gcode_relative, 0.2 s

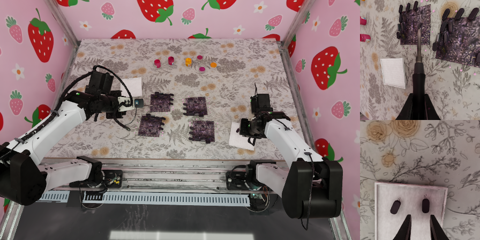R 199 -307 34, 30 -5 -95, -14 -99 1, 26. L 266 197 123, 47 -27 -84, -88 -4 -47, 15. Camera -168 -40 832, 46 2 -89, 2 -100 -2

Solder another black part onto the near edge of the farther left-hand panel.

T1 G91 G1 X0.2 Y-3.6 Z-3.1 A-0.1 B-0.1 C-0.8 S26.7
T2 G91 G1 X0.9 Y0.0 Z-0.5 A-0.1 B0.0 C0.2 S0.0
